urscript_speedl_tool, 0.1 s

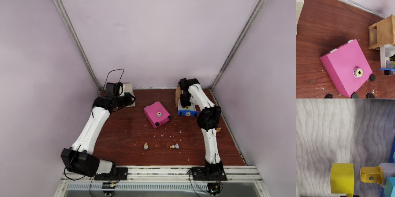R 270 760 552, 6 100 -1, -8 -1 -100, 4. L -114 584 480, 46 65 61, 83 -55 -4, 35. Camera 873, -1 77 64, 100 2 0

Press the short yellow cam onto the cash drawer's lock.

speedl(in_tool([0.002, 0.002, -0.004, 0.03, -0.02, 0.00]), a=5) # right
rq_move(255) # right
speedl(in_tool([0.000, 0.000, 0.000, 0.00, 0.00, 0.00]), a=5) # left
rq_move(160) # left
